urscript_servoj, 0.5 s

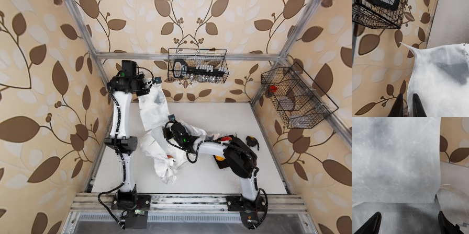R joints 53 118 78 17 21 13, 400 119 145, 81 46 -37, 47 -88 -8, 72. L joints -4 127 166 -79 15 74, 511 225 369, 71 -31 -64, -70 -22 -68, 11. Camera -122 69 890, 62 0 -78, 1 -100 0
servoj([0.9179, 2.0624, 1.3577, 0.2951, 0.3698, 0.2307]) # right
rq_move(57) # right
servoj([-0.0636, 2.2232, 2.8915, -1.3792, 0.2694, 1.2920]) # left
rq_move(225) # left

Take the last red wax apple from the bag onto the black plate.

servoj([0.9248, 2.0390, 1.3571, 0.2796, 0.3843, 0.2477]) # right
rq_move(56) # right
servoj([-0.0581, 2.2181, 2.9036, -1.3665, 0.2990, 1.3168]) # left
rq_move(255) # left
